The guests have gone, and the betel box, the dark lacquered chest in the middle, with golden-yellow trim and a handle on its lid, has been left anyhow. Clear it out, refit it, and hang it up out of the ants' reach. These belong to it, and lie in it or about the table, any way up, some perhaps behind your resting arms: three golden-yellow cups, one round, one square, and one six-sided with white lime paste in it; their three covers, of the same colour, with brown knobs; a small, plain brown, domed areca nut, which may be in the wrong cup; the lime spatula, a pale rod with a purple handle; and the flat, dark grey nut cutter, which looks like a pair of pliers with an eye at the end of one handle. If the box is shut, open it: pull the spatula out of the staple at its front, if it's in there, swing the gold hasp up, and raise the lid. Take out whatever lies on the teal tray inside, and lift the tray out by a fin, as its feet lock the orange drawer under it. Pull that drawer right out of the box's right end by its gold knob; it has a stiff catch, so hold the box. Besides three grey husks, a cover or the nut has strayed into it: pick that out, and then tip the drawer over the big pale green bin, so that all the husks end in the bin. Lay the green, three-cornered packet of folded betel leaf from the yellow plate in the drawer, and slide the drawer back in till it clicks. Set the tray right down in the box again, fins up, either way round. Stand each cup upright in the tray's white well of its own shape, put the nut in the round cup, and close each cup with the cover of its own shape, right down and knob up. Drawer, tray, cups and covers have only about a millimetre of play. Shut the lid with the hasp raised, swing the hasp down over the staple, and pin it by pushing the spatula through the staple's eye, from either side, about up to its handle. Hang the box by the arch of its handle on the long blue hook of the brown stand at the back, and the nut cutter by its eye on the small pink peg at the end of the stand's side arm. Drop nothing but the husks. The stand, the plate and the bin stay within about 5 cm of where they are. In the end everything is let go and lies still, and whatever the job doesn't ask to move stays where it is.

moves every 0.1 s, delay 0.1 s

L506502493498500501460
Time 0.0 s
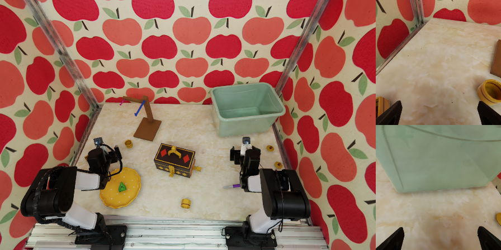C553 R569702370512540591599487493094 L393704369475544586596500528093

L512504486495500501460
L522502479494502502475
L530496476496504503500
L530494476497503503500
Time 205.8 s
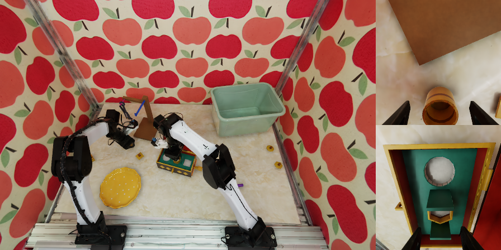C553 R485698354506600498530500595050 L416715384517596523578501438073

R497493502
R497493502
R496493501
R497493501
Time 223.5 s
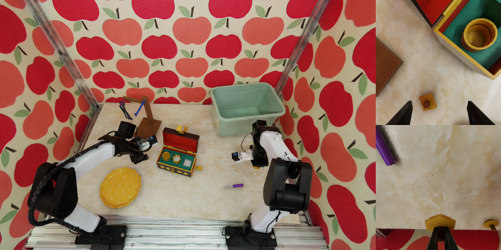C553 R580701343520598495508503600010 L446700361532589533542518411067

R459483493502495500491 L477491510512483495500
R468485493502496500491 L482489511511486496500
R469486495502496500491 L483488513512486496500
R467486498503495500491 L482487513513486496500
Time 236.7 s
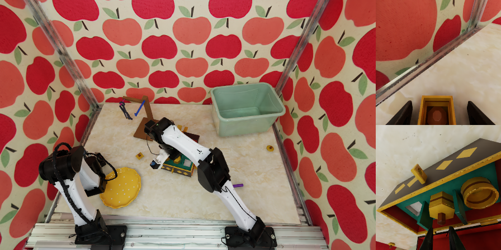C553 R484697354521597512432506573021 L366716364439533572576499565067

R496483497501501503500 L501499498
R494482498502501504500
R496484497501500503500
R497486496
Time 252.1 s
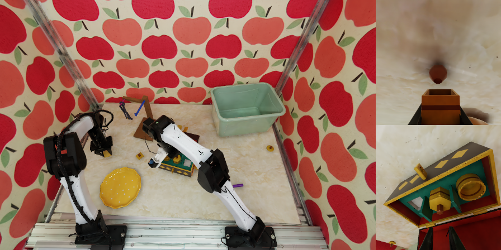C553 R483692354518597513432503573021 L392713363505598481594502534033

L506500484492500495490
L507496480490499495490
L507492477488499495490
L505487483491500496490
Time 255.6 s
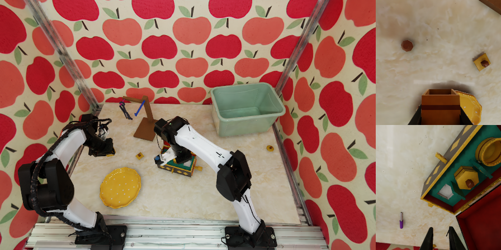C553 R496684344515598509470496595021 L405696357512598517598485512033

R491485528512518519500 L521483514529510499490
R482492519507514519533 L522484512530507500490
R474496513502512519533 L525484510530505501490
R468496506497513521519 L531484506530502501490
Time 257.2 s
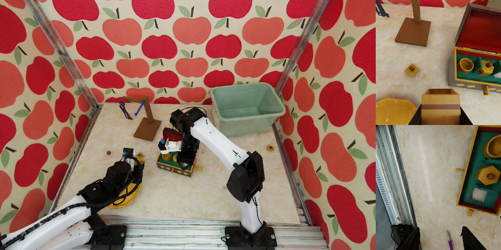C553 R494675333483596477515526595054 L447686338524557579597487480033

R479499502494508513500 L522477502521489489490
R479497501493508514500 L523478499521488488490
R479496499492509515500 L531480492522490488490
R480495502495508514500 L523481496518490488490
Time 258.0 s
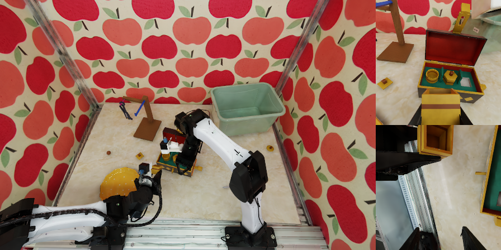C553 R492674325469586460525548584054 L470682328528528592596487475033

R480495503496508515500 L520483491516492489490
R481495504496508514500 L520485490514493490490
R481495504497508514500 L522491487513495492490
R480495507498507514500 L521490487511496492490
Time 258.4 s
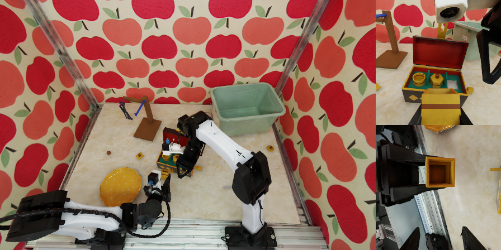C553 R492674321464582455528556578054 L477682324528518594596489474033

R480496510500505514500 L514485493509495490490
R481497512502504513500 L510485496507496490490
R483499513503504512500 L508490497505496492490
R484500513504504511500 L508496496504497495490
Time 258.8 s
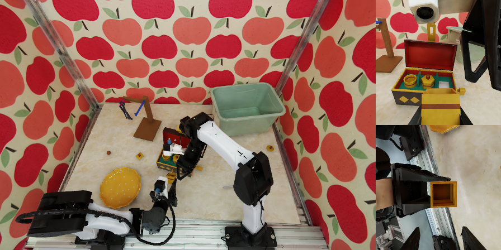C553 R492673319461578451530562573054 L483681321528510595596490473033

R484500514505503510500 L508499496503498497490
R483500515506503511500 L507499496503499497490
R483500515506503511500 L506500496503499497490
R483500515506503511500 L506501496502499497490
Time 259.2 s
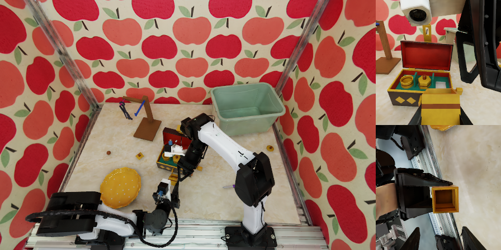C553 R493673318461577450532563571054 L485682319529508595596492471033

R482500517506503511500 L507501496502499497490
R482500518507503511500 L504499497502498496490
R482500518507502511500 L502499499502498496490
R482500518507502511500 L500498499501497496490
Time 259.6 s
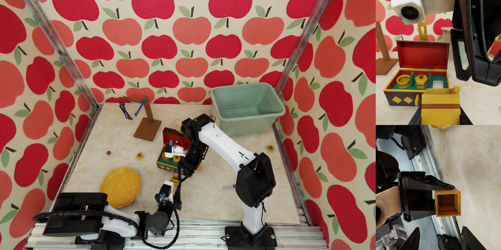C553 R493673317461577449533563570054 L487683318531508595595494470033

R481500519507502511500 L499498500501497496490
R482501519508502511500 L499498500501497496490
R483502519508501510500 L499499500501498496490
R485503519509501509500 L499499500500498496490
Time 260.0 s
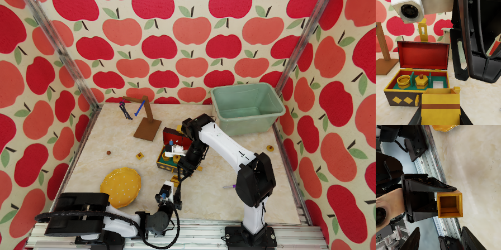C553 R492673317458575449532565569054 L487683318530507595595494471033

R487503517509500507500 L500498500500499496490
R489504515508500506500 L500497500500499497490
R491503512507500504500
R493503509505500503500
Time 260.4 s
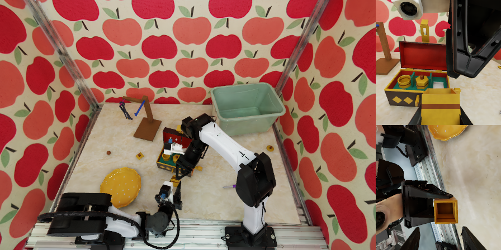C553 R490673320454575452530564571054 L487682318528506596596492472033

R496502506503500502500
R498502503
hold
hold
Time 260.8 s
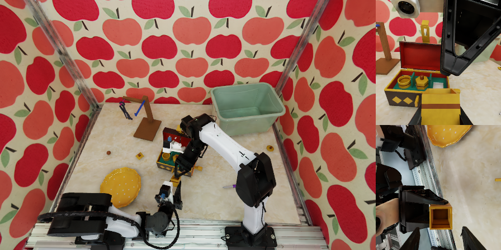C553 R488673322452575455528562573054 L487682318528506596596491473033

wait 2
R498503500500500500500
R495504501501500501500
R492508499
R491510497
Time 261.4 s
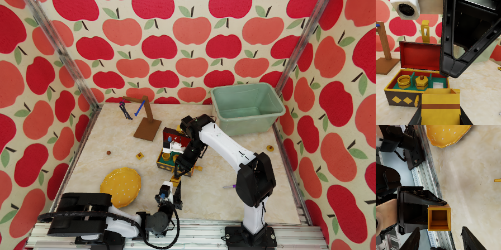C553 R488674322451575455528562574054 L487682318528506596596491473033

R492508496
R492505495
R492503496
R493503495
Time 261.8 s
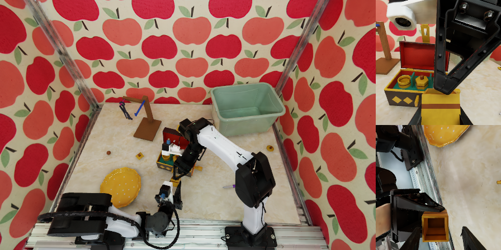C553 R487679321452575455529562573054 L487682318528506596596491473033

R494501495
R495499494
R496498493501500501500
R496496494
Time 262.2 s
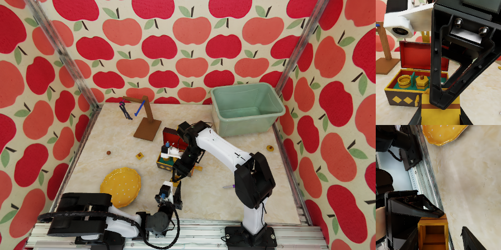C553 R486681319452575455529562573054 L487683318528506596596491473033

R497495496
R497495498
R498495499
R498495499
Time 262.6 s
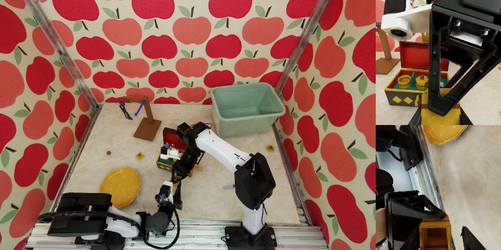C553 R485681319452575455530562572054 L487683318528506596596491473033

R498495498
R498495498
R499495499
R499497500
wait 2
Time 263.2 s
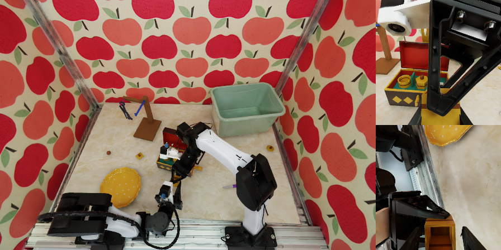C553 R485680318452575455529562573054 L487683318528506596596491473033

R499500499
R498501498
R498501499
hold
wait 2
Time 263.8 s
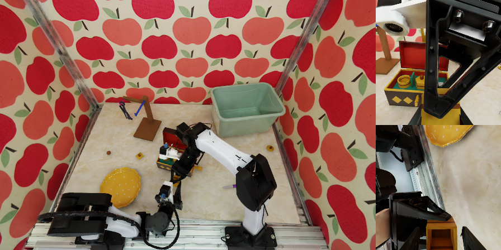C553 R485680318452575455529562573054 L487683318528506596596491472033

R500501500500500500460
R500501499500500500460
R500501499500500500464
R500500499499500500468
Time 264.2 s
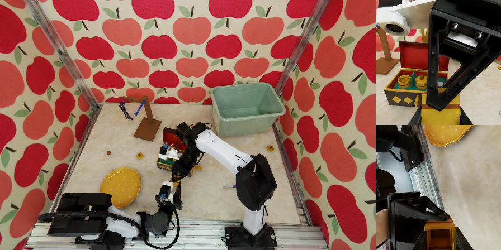C553 R485680318452576456529561574033 L487682318528506596596491472033

R500500499499500500468
R500500499499500500468
L500500500500500500519
L500500500500500500519
L500500500500500500518
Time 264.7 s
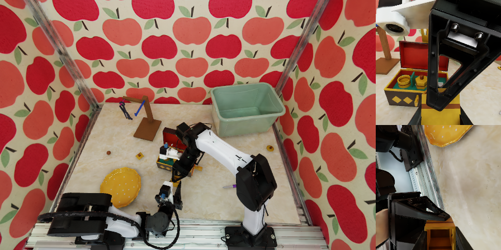C553 R484680318451575455529562573033 L487682318528506596596491472050

hold
L495502495500498501500
L491503491500496502500
L487503480500497502500
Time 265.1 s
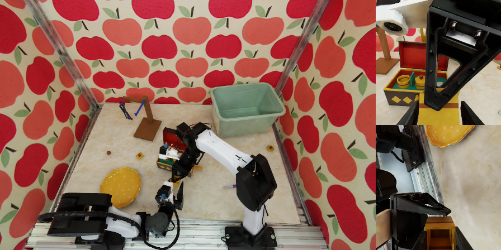C553 R484679318451575455528562573033 L488683318529506596596492472051

L484501473501496502500
L485505474500499505500
L486511479499501509500
L480515490496502512500
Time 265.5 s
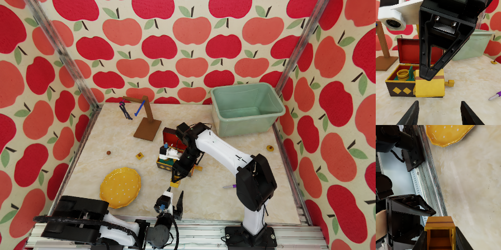C553 R484679318451575455528562573033 L488684309532507595595494469051

L474516496494504514500
R502504510507500500490 L462517500490505516500
R503508520514500499490 L453521500486508519500
R503507519514500499490 L460523500489506518500
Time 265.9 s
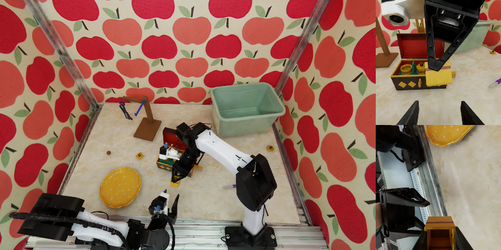C553 R485680318452576456529561574033 L481684306537518591593498463051

R507507528520500499490 L458528503488507521500
R510506535525500499490 L455531506487509523500
R513506543530500499490 L448528513485512524500
R515506549533500499490 L448522516484514523500
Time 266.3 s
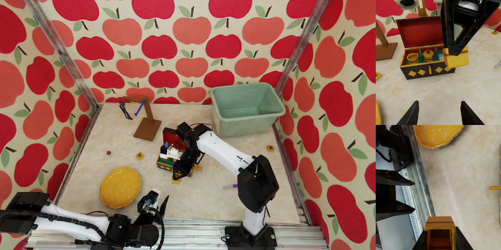C553 R486683324453582469529548583033 L469688309541536584589504456051

R511504540526500500490 L465521508489513521500
R510504539526500499490 L470524507489516523500
R509503541527500499490 L472525510488519524500
R509502537525500499490 L472519512489515520500
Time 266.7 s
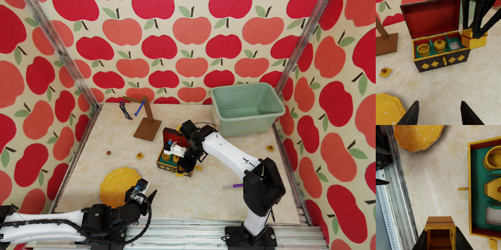C553 R489686332454587484529532590033 L459689314541549577586508449051

R510500541527500500490 L477511511490519516500
R510499544528501500490 L484507509489525516500
R509498541526501500490 L485501512490522513500
R507496541526501501490 L487496512492521510500
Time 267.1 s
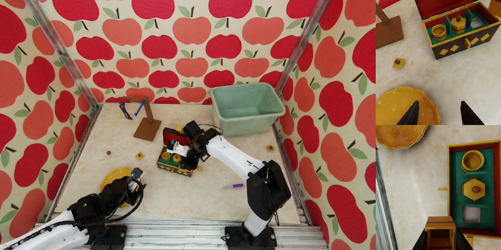C553 R493689340455589501529513595033 L444693324533567566581515444051

R505495541526501502490 L489497511492521510500
R505494540526501502490 L484498516493517510500
R506498532520501501490 L478498519493514511500
R506501523515501500490 L477499520493513511500
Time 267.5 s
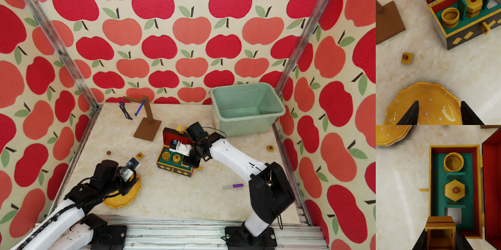C553 R494691345454588513528501596033 L438694329532577555574516435051

R506504517510501499490 L477499518494512511500
R504500515509501500490 L474504517493512513500
R502494516509501500490 L472506516492513515500
R501492516509502501490 L476506512493511513500
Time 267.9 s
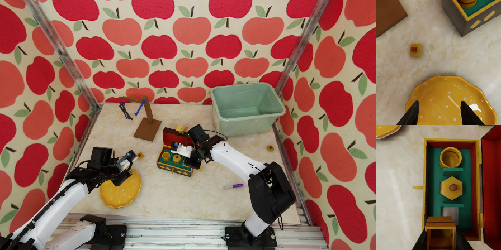C553 R496694346455588515528497596033 L429696336525587543568516428051

R502492516508502501490 L474510511491512514500
R502492515508502500490 L469513510489512516500
R502492515508502500490 L474510508491509513500
R502493512507502500490 L471511509489510514500
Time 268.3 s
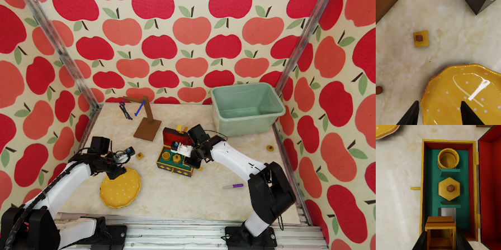C553 R496694347455588518528495596033 L421700341517594531559515421051

R501494509505501501490 L468511510487511516500
R500496505 L473508509490509513500
R500499502 L471509511489509514500
L468508511487510514500
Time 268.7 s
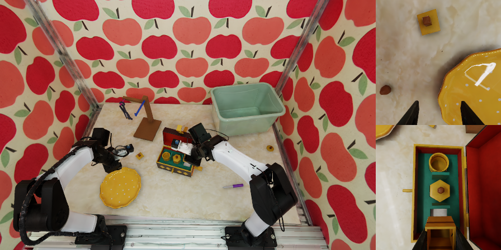C553 R496692350455586523529490595033 L413704346507598518549512414051

L472506512488508513500
L469507514487508513500
L469505512485509514500
L469504513486509513500
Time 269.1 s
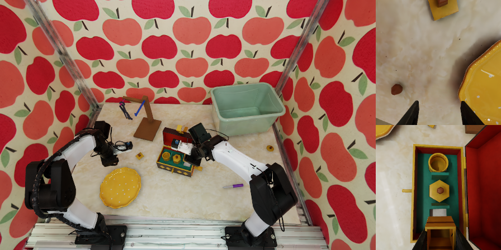C553 R496692350455586523529490595033 L405706355497600507542508409051

L469504515486508513500
L471504511486507512500
L474502511487506511500
L477503507488505510500
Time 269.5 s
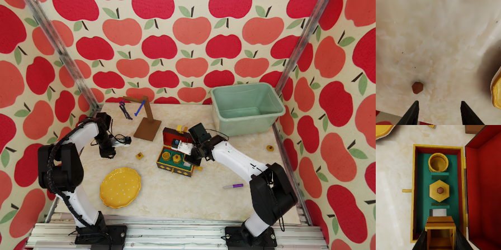C553 R496692350455586523529490595033 L398707365487599500535505406051

L483501497489504508500
L487501496491503506500
L490501496493502504500
L491501499495502503500
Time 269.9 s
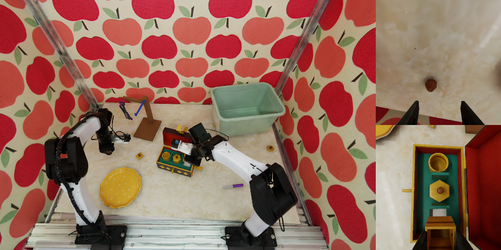C553 R496692350455586523529490595033 L395708368482598496532502405051

L491502500495502503500
L491502499495501503500
L492502499496501502500
L492503498496501502500
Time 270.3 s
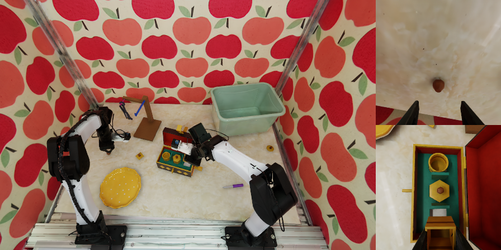C553 R496692350455586523529490595033 L394708371482598497531503405051

L492502498496501502500
L493502497496501502500
L494502494495501502500
L495501492495500502500
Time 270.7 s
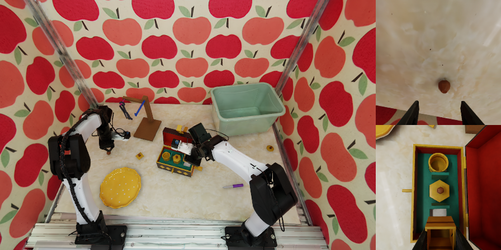C553 R496692350455586523529490595033 L393709373482598497530503405051

L495501491495500502500
L495501491495500502500
L495501491495500502500
L495501492496500502500
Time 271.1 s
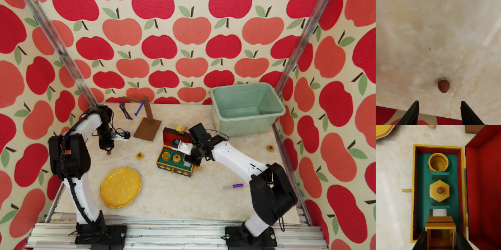C553 R496692350455586523529490595033 L393709373481598496530502405051

L496501495
L498500497
hold
hold
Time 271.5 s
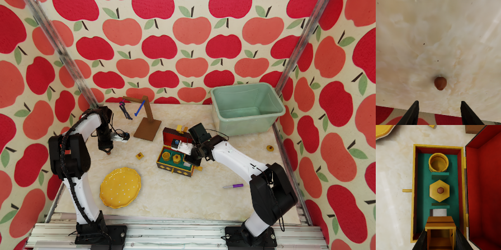C553 R496692350455586523529490595033 L392709371480598493530500405051

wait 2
R500502501
R500504502499500499490
R500511503497501498490
R500517504496501497490
R499516504496501497490
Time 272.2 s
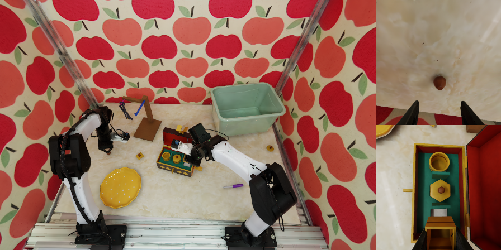C553 R496693350455587522529491595033 L392709371479598493530499405051

R499513504497500498490
R499509505498500498490
R498509506
R498510506498501499490
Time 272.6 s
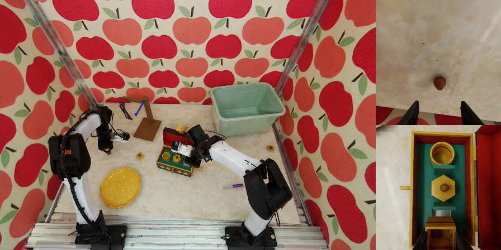C553 R496698349458589518529494596033 L392709371479598493530499405051

R498507506
R498506507499501499490
R497506507499500499490
R497506508
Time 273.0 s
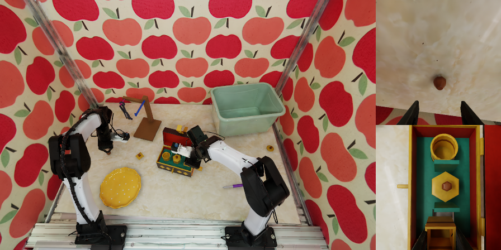C553 R497701349459590516529496596033 L392709371479598493530499405051

R497503508
R497498508
R496496509
R496496509
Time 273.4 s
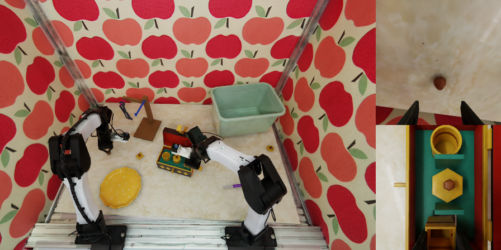C553 R497703349461591514529498596033 L392709371479598493530499405051

R496496509
R496496509
R497497507
R499498504
R499499502
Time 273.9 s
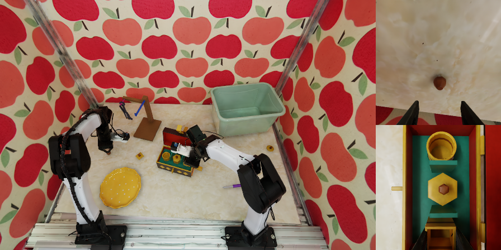C553 R496702350460590515529497596033 L392709371479598493530499405051

hold
hold
hold
hold
